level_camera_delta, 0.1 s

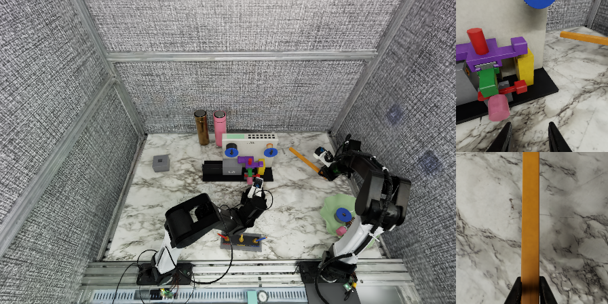R 448 813 529, -22 90 39, 82 -5 57, 16. L 128 805 437, 33 30 89, 94 0 -35, 37. Camera 887, 0 78 63, 100 1 0

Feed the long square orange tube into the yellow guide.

R488500499502466508484 L500500500500500500501
